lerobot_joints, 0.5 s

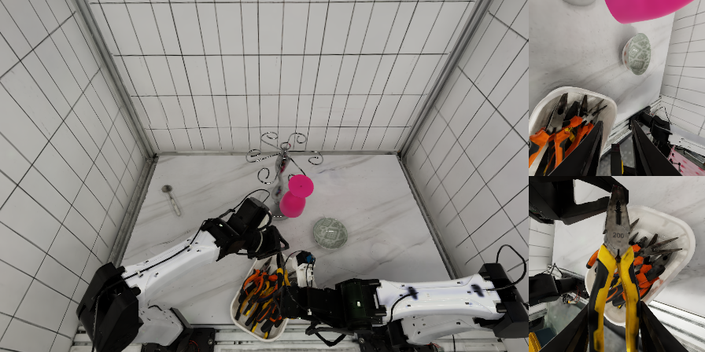R joints 86 72 52 -38 20 81, 77 6 149, 38 50 -78, 11 -86 -50, 52. L joints -44 78 56 -31 21 -55, 212 14 155, 15 -66 -74, 0 -75 66, 35. Camera -132 57 884, 65 0 -76, -1 -100 -1
{"right_j1.pos": 86.5, "right_j2.pos": 71.7, "right_j3.pos": 52.3, "right_j4.pos": -37.9, "right_j5.pos": 20.2, "right_j6.pos": 80.6, "right_grip.pos": 55, "left_j1.pos": -43.9, "left_j2.pos": 77.7, "left_j3.pos": 55.7, "left_j4.pos": -30.6, "left_j5.pos": 21.2, "left_j6.pos": -55.5, "left_grip.pos": 37}

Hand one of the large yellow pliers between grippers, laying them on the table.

{"right_j1.pos": 79.5, "right_j2.pos": 63.3, "right_j3.pos": 48.2, "right_j4.pos": -47.2, "right_j5.pos": 18.9, "right_j6.pos": 76.2, "right_grip.pos": 11, "left_j1.pos": -44.0, "left_j2.pos": 77.8, "left_j3.pos": 55.6, "left_j4.pos": -31.3, "left_j5.pos": 20.9, "left_j6.pos": -55.6, "left_grip.pos": 39}
